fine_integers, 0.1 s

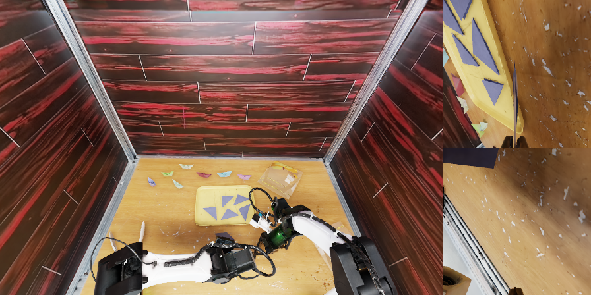R 185 -116 81, -31 66 -68, 33 -60 -73, 0. L 216 14 88, 72 3 -69, -69 19 -70, 2. Camera -57 -1 888, 70 4 -71, 4 -100 -1
18537,-11612,8050,-22655,-5585,1970,0,21623,1437,8768,-15541,18664,-6260,205

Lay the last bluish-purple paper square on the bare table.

20131,-9588,7871,-22583,-5986,1992,0,19362,1731,8208,-16131,17437,-5848,56
